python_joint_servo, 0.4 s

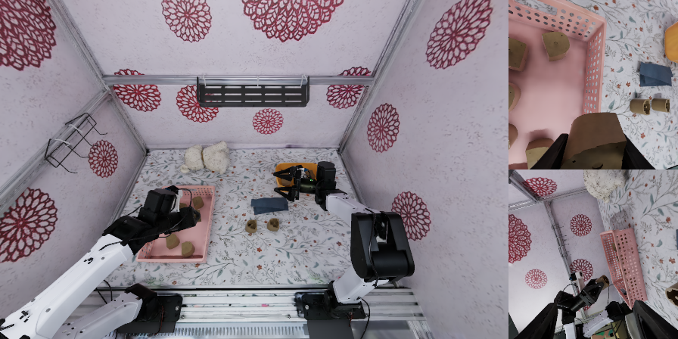R joints 1 98 54 17 -71 78, 384 -136 197, 27 95 -16, -26 -9 -96, 71. L joints -22 61 47 -40 6 -35, 258 182 158, 51 -32 -80, 7 -91 40, 44. Camera -52 -41 799, 64 -1 -77, -1 -100 0
right.servo_j([0.015, 1.710, 0.941, 0.290, -1.237, 1.363])
right.gripper.move(0.071)
left.servo_j([-0.378, 1.069, 0.824, -0.700, 0.109, -0.609])
left.gripper.move(0.044)

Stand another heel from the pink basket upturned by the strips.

right.gripper.move(0.072)
left.servo_j([-0.489, 1.007, 0.660, -0.210, 0.194, -0.596])
left.gripper.move(0.030)
